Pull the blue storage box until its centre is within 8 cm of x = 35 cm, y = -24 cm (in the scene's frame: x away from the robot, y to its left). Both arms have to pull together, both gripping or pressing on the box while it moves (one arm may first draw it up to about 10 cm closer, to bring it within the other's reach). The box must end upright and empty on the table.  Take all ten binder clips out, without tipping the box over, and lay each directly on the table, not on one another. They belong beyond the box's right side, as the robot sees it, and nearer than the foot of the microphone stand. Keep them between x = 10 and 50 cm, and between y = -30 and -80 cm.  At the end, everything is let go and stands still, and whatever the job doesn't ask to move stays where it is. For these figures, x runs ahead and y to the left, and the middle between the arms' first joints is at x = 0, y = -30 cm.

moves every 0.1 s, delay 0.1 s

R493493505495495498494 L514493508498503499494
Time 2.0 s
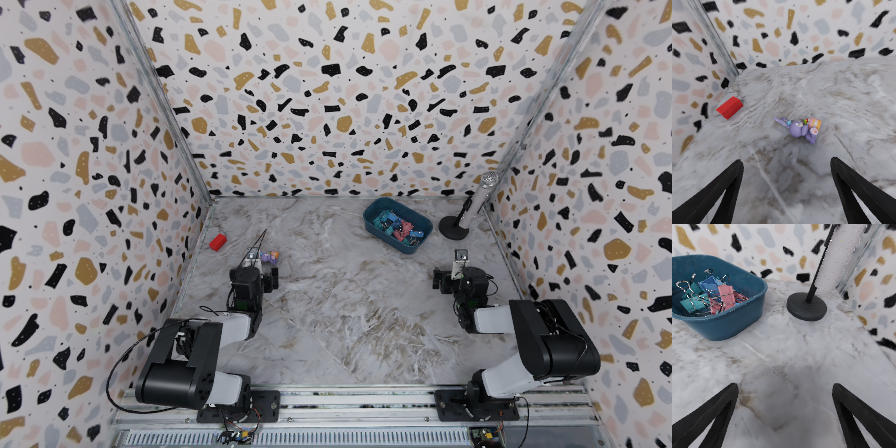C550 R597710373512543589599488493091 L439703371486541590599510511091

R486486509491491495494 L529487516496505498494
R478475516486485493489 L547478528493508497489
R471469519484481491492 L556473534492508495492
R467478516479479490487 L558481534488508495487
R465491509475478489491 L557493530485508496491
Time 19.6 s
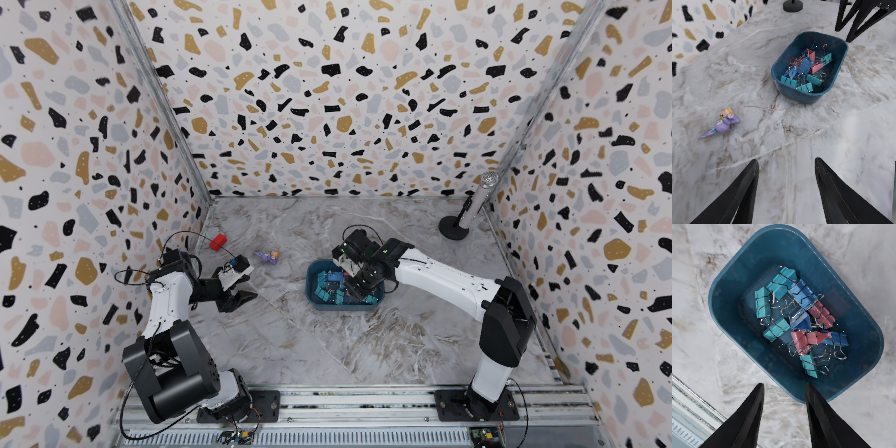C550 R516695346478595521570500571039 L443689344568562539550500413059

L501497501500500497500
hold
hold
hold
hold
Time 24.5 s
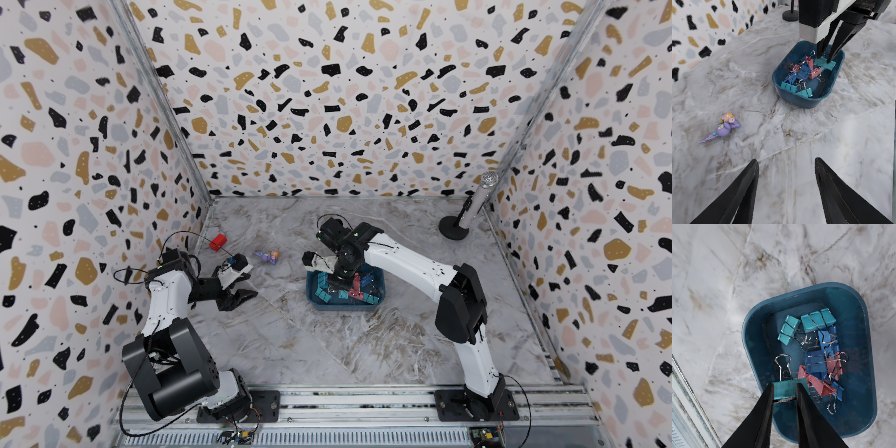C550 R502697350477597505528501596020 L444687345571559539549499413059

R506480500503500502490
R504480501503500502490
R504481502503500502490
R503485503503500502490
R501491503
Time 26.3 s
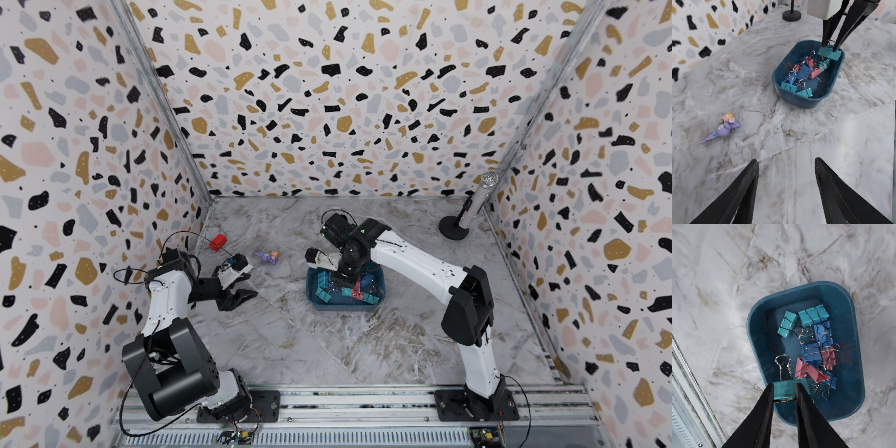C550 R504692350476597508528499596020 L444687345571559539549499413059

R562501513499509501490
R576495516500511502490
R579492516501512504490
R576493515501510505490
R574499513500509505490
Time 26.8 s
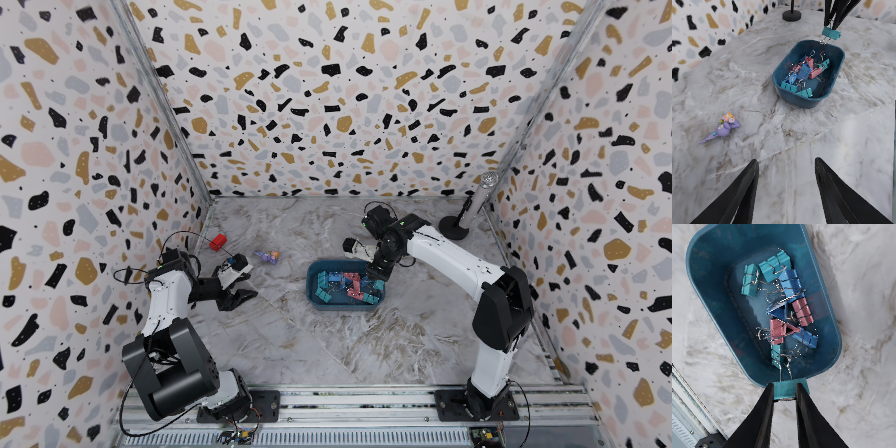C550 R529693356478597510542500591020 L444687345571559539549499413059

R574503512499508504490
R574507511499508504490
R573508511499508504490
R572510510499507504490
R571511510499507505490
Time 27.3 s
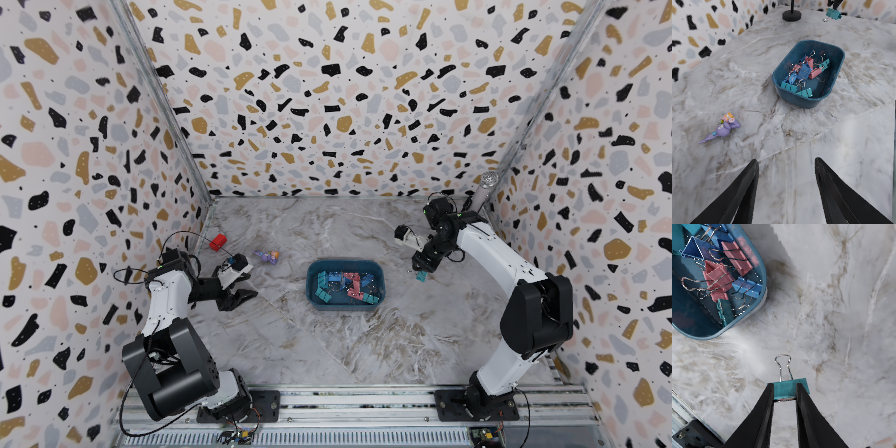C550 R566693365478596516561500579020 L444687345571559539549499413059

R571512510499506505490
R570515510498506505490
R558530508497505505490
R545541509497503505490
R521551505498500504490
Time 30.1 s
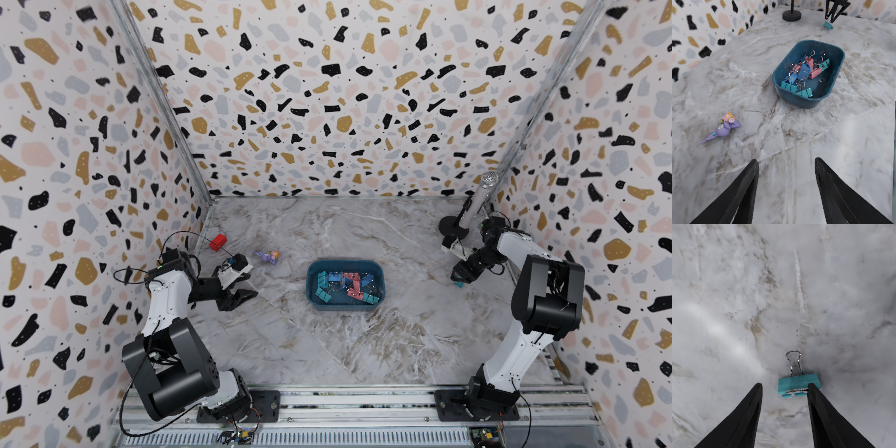C550 R602715369474595517572507569043 L444687345571559539549499413059

R448457492499524502500
R425466490497532503500
R419473488495538503500
R424478489494544503500
R429479492495548503500
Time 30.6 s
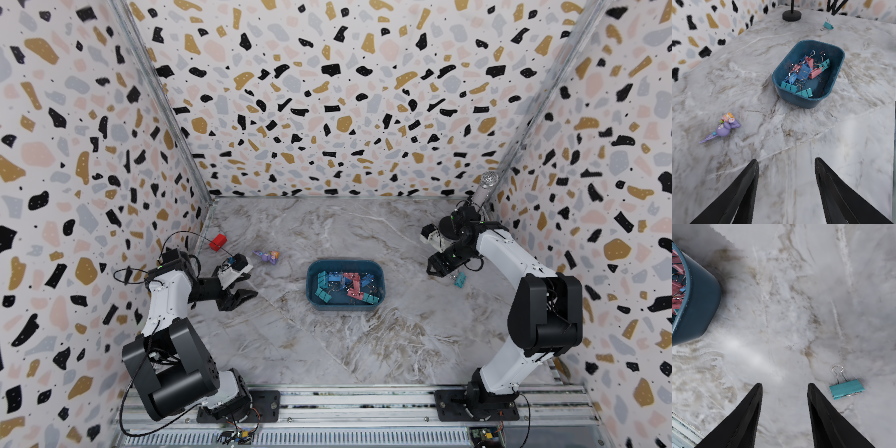C550 R579701366475595519582511557043 L444687345571559539549499413059

R430481494497549503500
R429480498499550503500
R427482501501551503500
R426489501500551503500
R427495499498551502500
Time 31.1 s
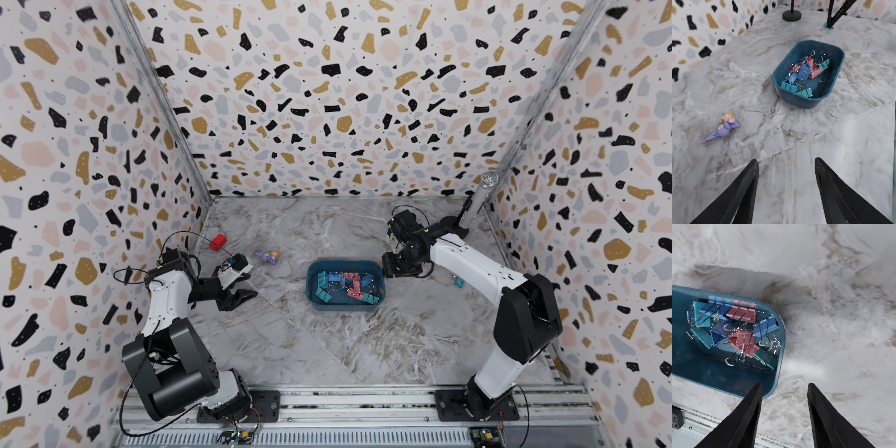C550 R539697358481596520598517512043 L444687345571559539549499413059

R428496499498551502500
R429494499499550503500
R429493498500550502500
R443501500500544501500
R457510503500538500500
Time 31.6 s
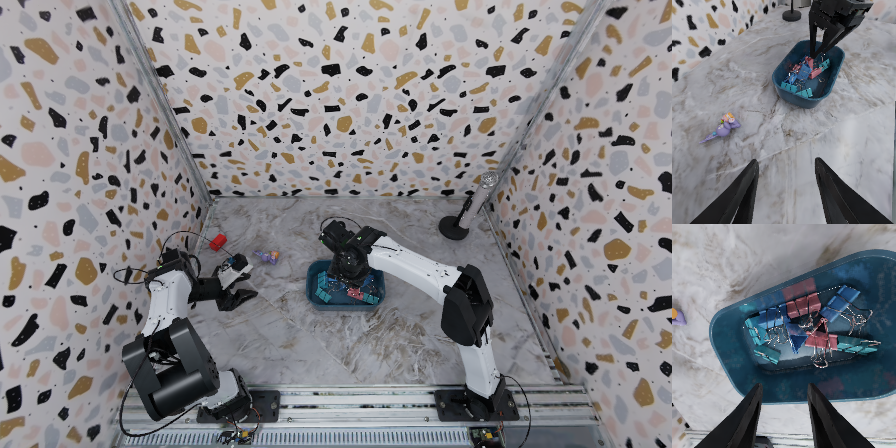C550 R502698354487597521591520464043 L444687345571559539549499413059

R485525508501528498500
R502533514502520497500
R509530518504513497500
R506526521506509499500
R503520523506507499500
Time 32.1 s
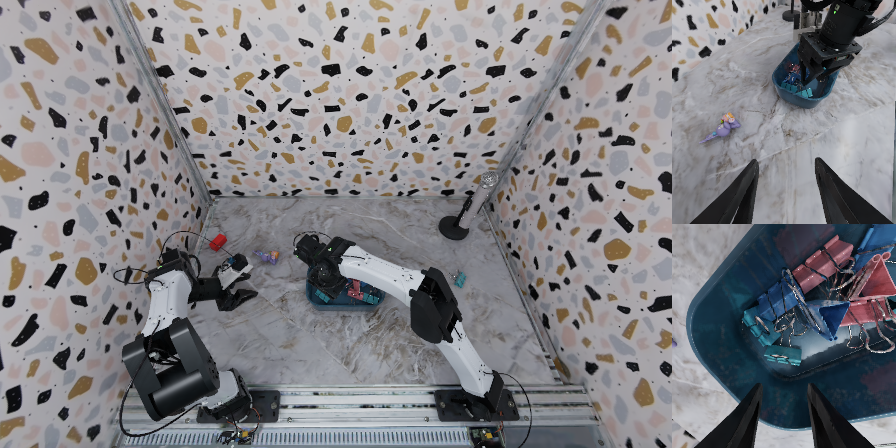C550 R493710352494598518581516443043 L444687345571559539549499413059

R503517521506506499500
R503509519506505499500
R504503517506505499500
R505499515506504499500
R506498514506504498500
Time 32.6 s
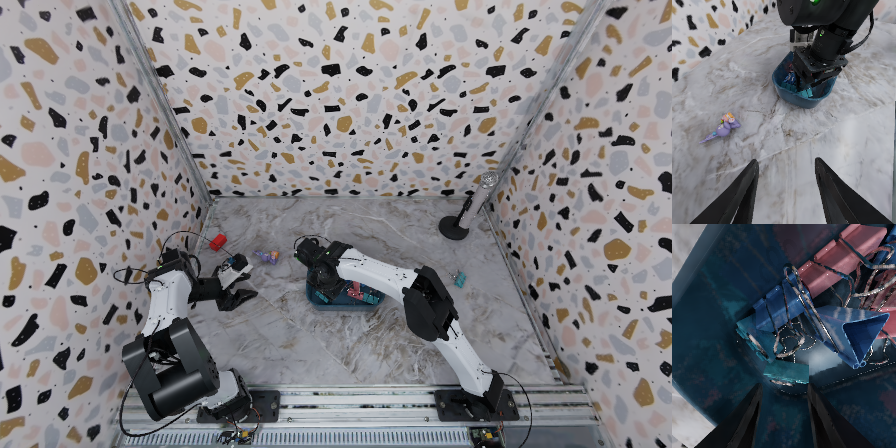C550 R492715355493598519580517442043 L444687345571559539549499413059

R507499513505504498500
R508499513505505498500
R507499511504504498500
R505499508503503498500
R503499504
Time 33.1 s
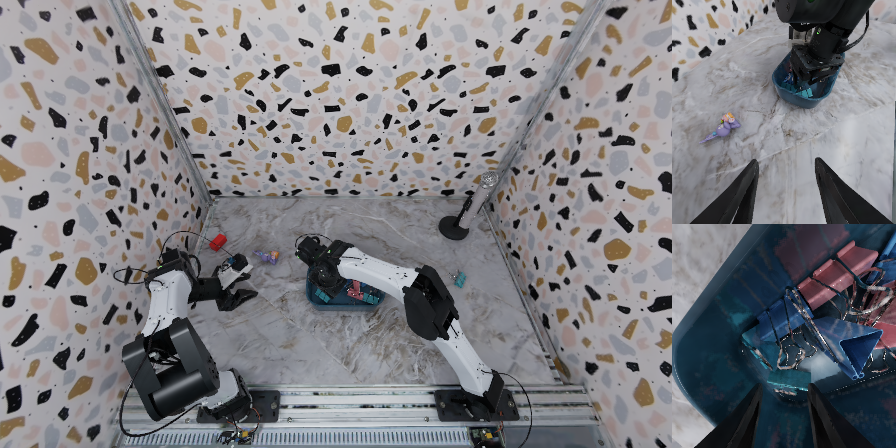C550 R494715357495597523578518440043 L444687345571559539549499413059

R500500501
hold
hold
R499499499
R498498499
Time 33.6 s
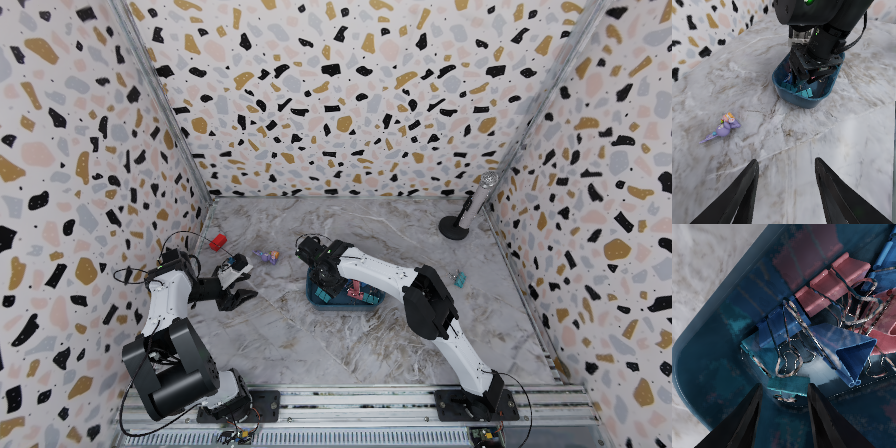C550 R494716358496597524578518440043 L444687345571559539549499413059

R498497500
R498497500
R498497500
hold
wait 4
R500500499500500501460
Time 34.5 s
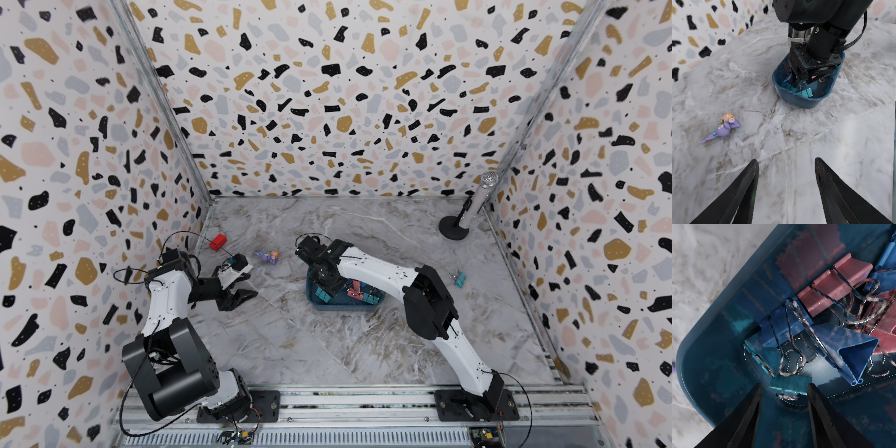C550 R494715359496597524578519440043 L444687345571559539549499413059

R500500499500500501460
R500500499500500501478
R501500499500500500481
R501500499500500500481
R501500499500500500481
R498498492
R495496485
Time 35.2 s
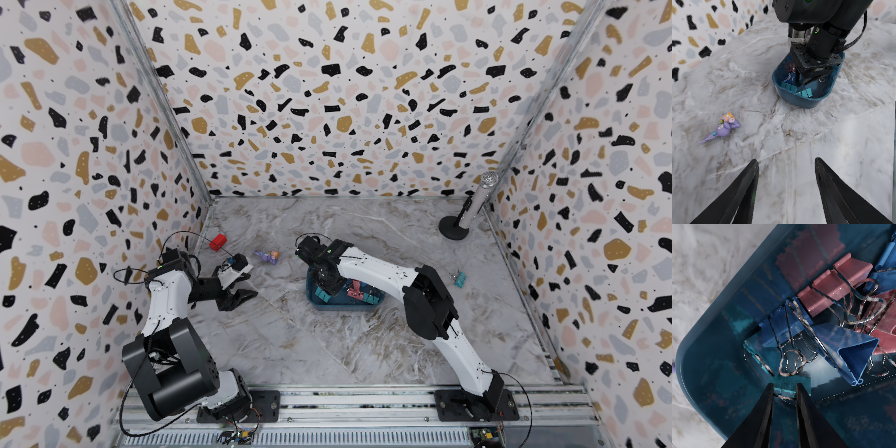C550 R494715359496597524578519440020 L444687345571559539549499413059

R496482486
R495467488
R498452492
R499441496502500502490
R505442495503500503490
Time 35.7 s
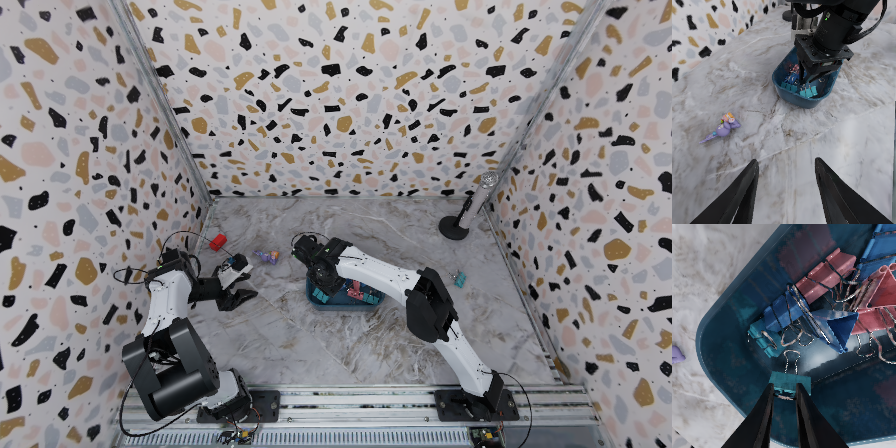C550 R492708356495597525577519440020 L444687345571559539549499413059

R511445490503500503490
R510456491502500502490
R505465494503500503490
R501477497502500502490
R501485498
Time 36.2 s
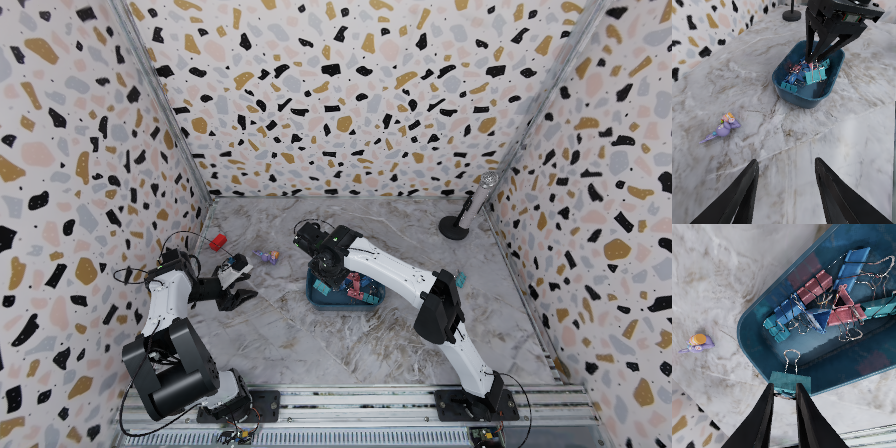C550 R494695355493596526577522440020 L444687345571559539549499413059

R500487498
R498486499502499502490
R498487500502499502490
R498488500502499502490
R499491500
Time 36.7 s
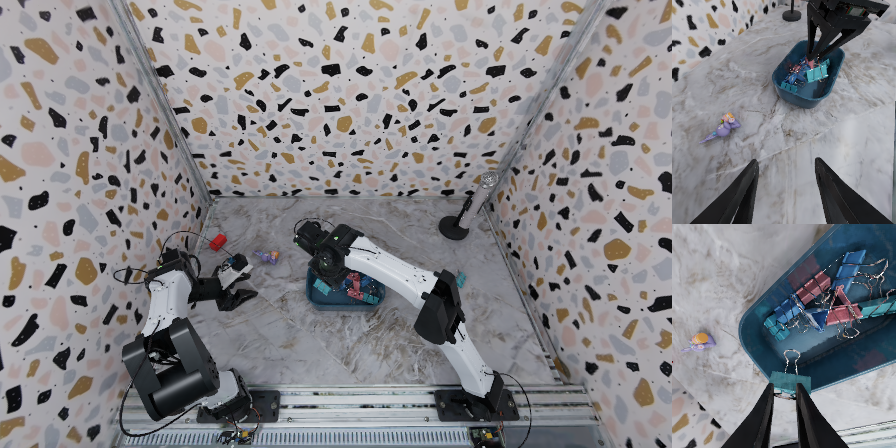C550 R494694354493596526577522440020 L444687345571559539549499413059

R500495499
hold
hold
hold
R500502501
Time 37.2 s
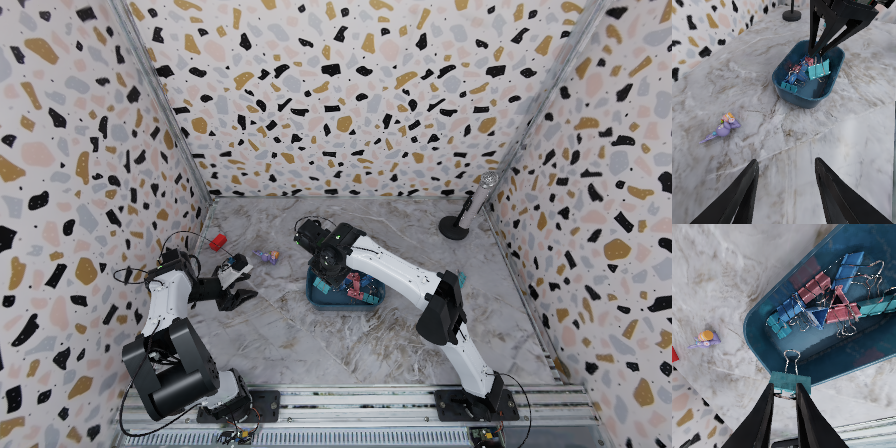C550 R494691354492596527577523440020 L444687345571559539549499413059

R500502501
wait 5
R518502500500503500490
R536502499500505500490
R561500497499508500490
R573492502501511502490
R577491505502513504490
R576495503501512504490
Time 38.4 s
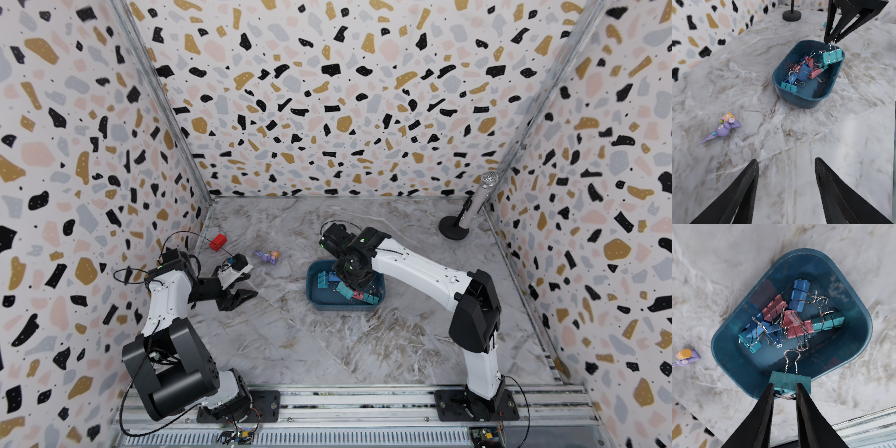C550 R515692351497597525572519433020 L444687345571559539549499413059

R575500500500511503490
R575504499499510502490
R575506497498509502490
R575507496498509502490
R575510495497508502490
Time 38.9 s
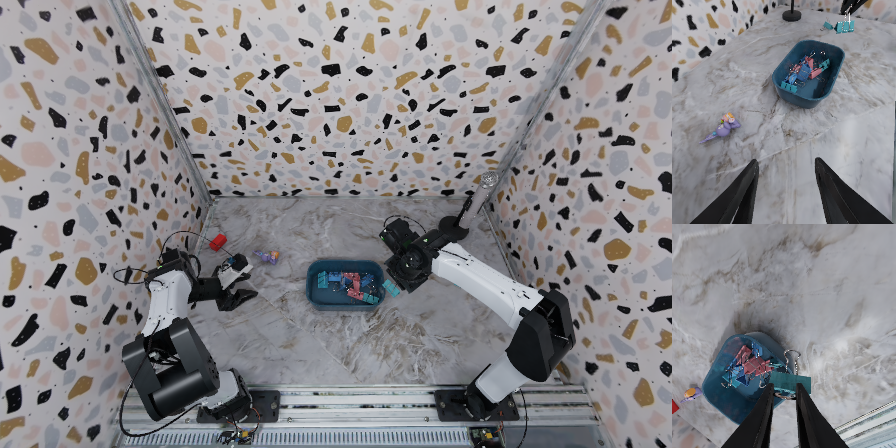C550 R549690350501596527558521421020 L444687345571559539549499413059

R574512495497507502490
R573514494497507502490
R573515494497506502490
R573515494497505502490
R572516495497504502490
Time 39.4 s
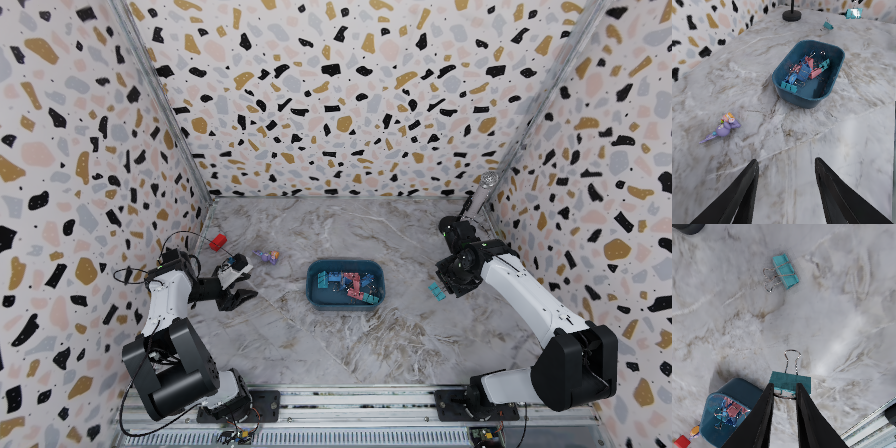C550 R580693348506597525543520412020 L444687345571559539549499413059

R558528497498502503490
R544540498499500503490
R520551500499497503490
R505556504500495503490
R497546509502495503490
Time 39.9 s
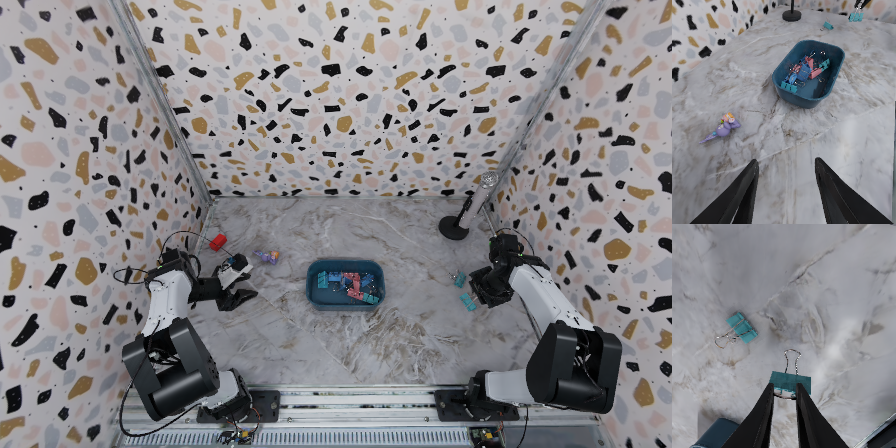C550 R605705344508598520533516407020 L444687345571559539549499413059

R497535510503497503490
R498519511504498503490
R498511509503499503490
R498509505501499503525
R497509501499500504525
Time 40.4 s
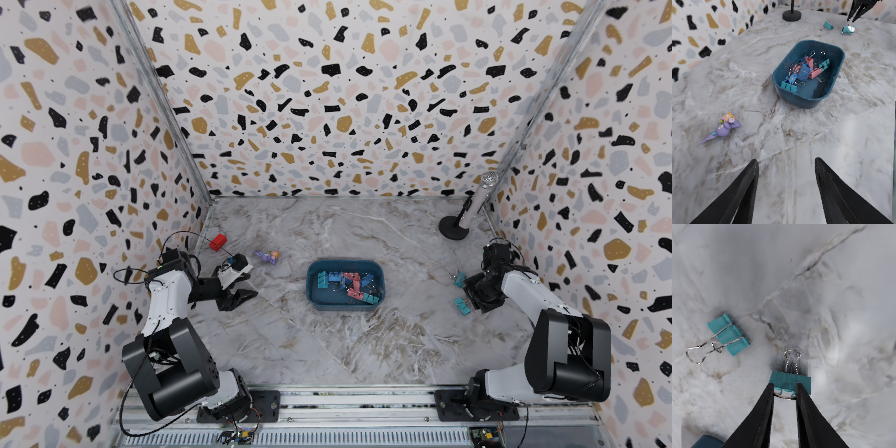C550 R605714346508597522536518409020 L444687345571559539549499413059

R497510499498500504521
R496510498498500504500
R497508498498500503500
R498505498
R499502499
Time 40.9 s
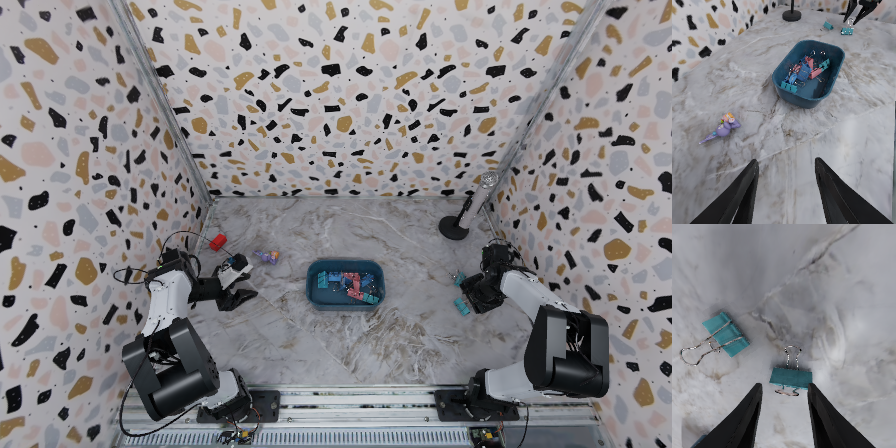C550 R605715347505597522536519409043 L444687345571559539549499413059

hold
hold
hold
R500487496
R499474493
R494461492500498499500
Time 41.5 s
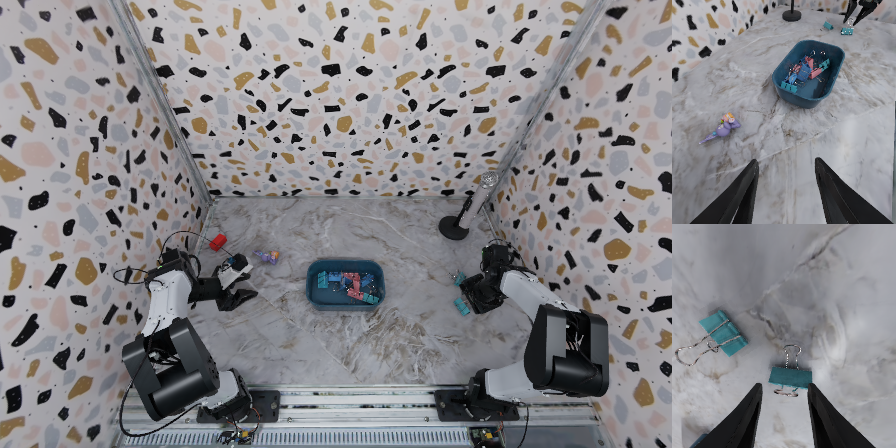C550 R604715346504598521536518408043 L444687345571559539549499413059

R489451496502497499500
R466455502500489497500
R443466504496483496500
R427475505493478494500
R426479506492479493500
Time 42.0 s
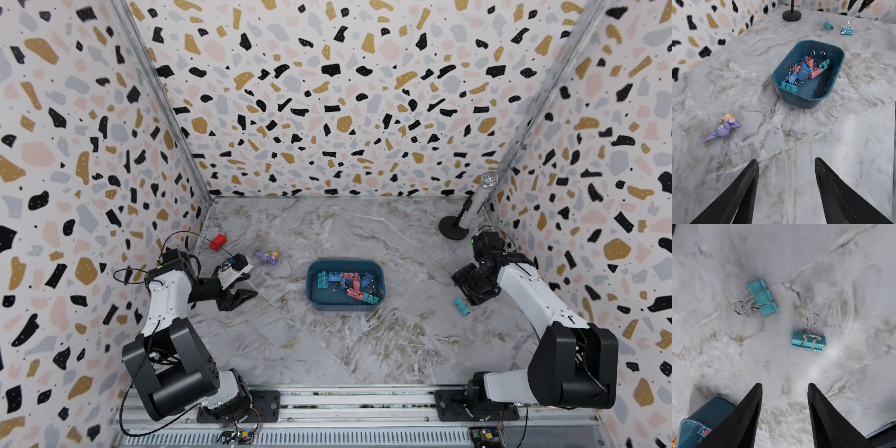C550 R591701347502597522551518416043 L444687345571559539549499413059

R428485505493481492494
R428487505494481491494
R428492503494481491494
R427494503494481490500
R428496503495480490500
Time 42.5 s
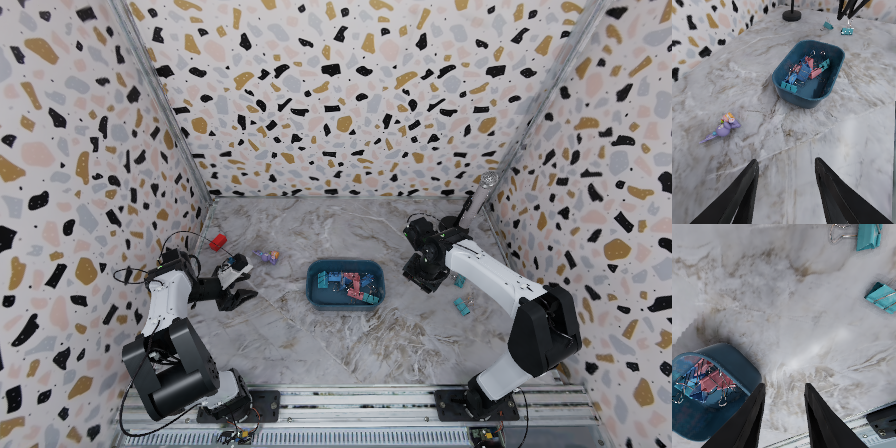C550 R557698351502599515578508438037 L444687345571559539549499413059

R428497503495479491500
R443505502496483492500
R458514501497486492500
R484525499498492493500
R498531501499496494500
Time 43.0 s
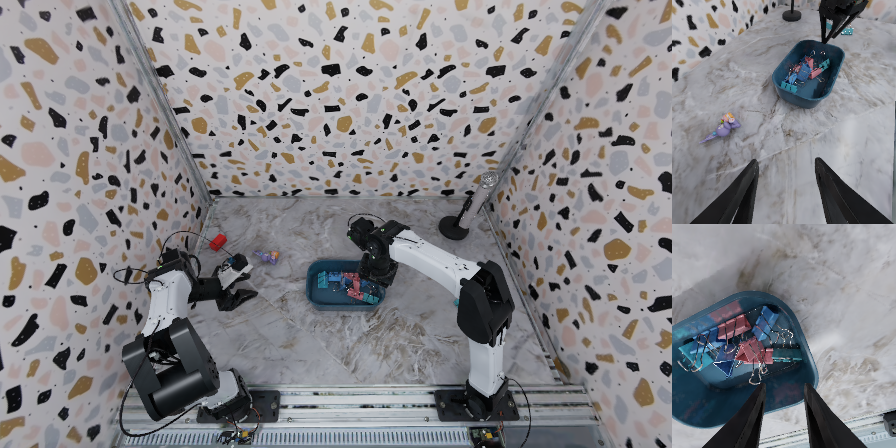C550 R531701354504599511591501459036 L444687345571559539549499413059

R504529503501498496500
R504528505502499497500
R502523506502499498500
R502519507503499498500
R502511506503500498500
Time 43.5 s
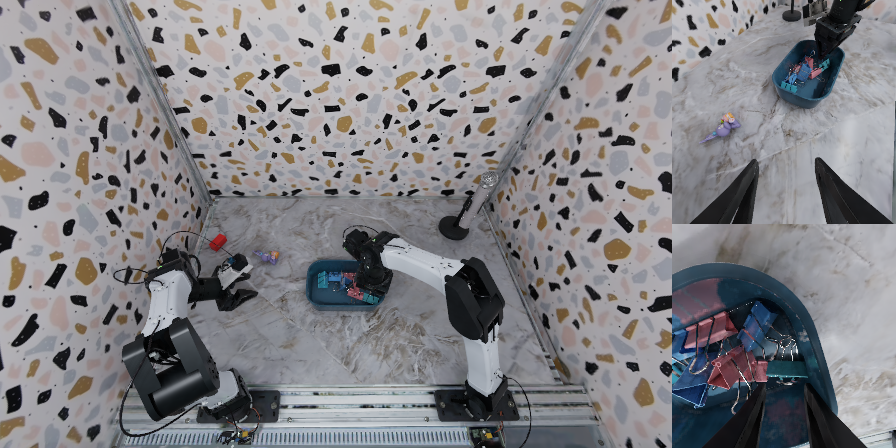C550 R530713353507599508593497462036 L444687345571559539549499413059

R503506505502500498500
R503502504502500497500
R504502503501500497500
R504502502501500497500
R504502501501500497500
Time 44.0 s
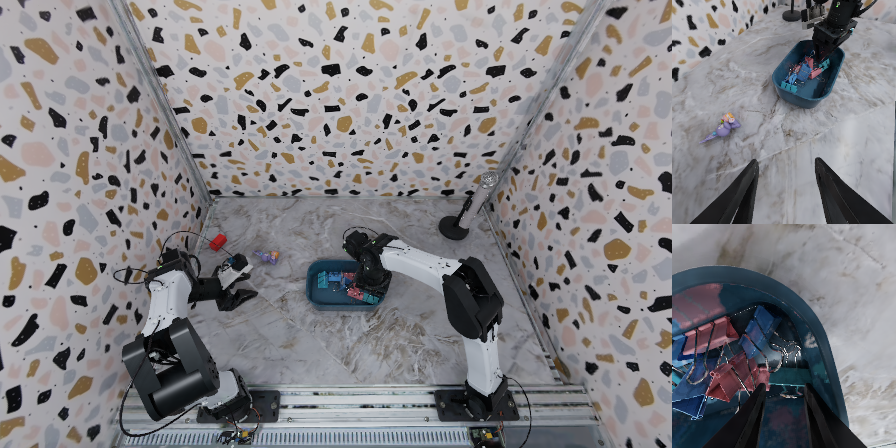C550 R529715354506599509593498463036 L444687345571559539549499413059

R504501501501500497500
R503500501
R502500500
hold
hold
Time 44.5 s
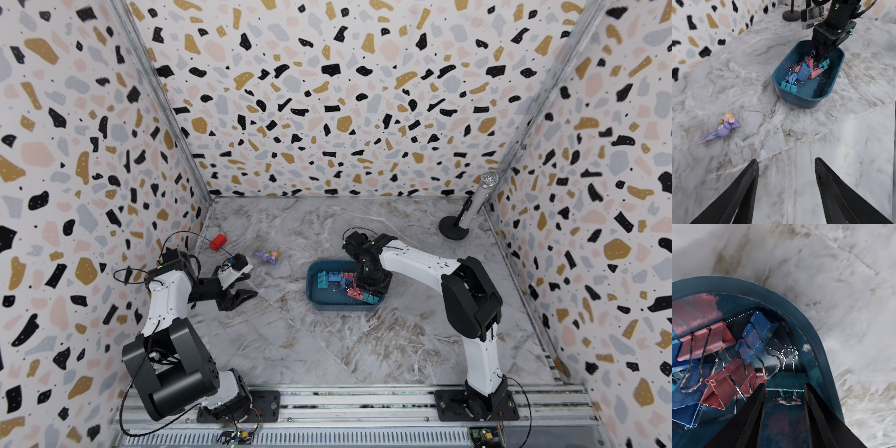C550 R530715355509599511593496462036 L444687345571559539549499413059

hold
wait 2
R501499499499500500464
R501499499499500500464
R499499500500500500482
R499499499500500500482
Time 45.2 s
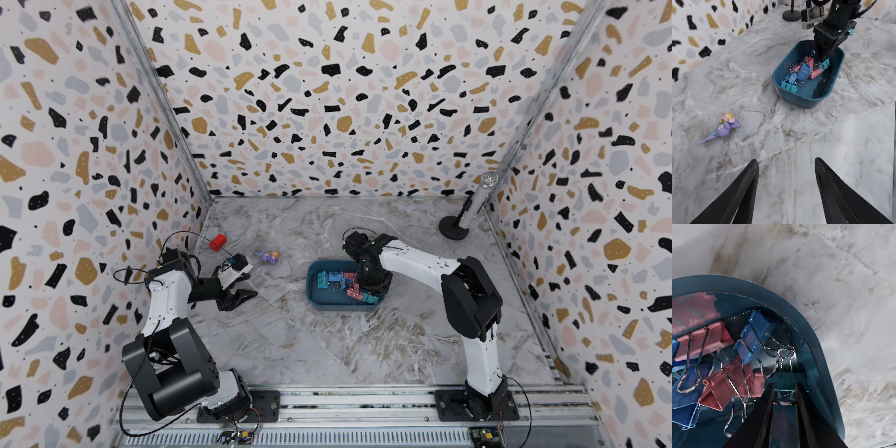C550 R531715354509599510593495462019 L444687345571559539549499413059

R499499500500500500482
R499485501
R499470501
R499457501
R500450500
